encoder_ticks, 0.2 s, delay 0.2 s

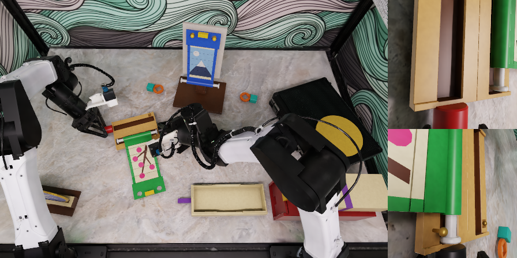R joints 42 124 62 29 -16 -75, 365 84 33, 42 74 -53, 60 22 77, 38. L joints 9 140 107 -86 31 78, 363 269 27, -33 -58 -75, -78 -29 56, 38. Camera 11 -5 708, 47 -1 -88, 0 -100 1
2528,3455,2749,2375,1867,1195,38,2145,3640,3262,1075,2399,2935,38

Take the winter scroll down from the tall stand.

2527,3455,2751,2369,1866,1193,39,2144,3634,3262,1080,2400,2939,39
